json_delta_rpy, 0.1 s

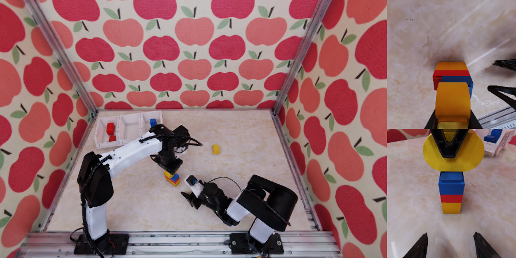R 211 -30 42, 55 73 -41, 80 -61 0, 56. L 264 42 116, -1 1 -100, -61 -79 0, 31. Camera -132 -66 873, 64 1 -77, 0 -100 -1

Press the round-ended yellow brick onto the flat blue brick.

{"left": {"position": {"x": -0.4, "y": 0.0, "z": -0.2}, "grip": 0.15}}
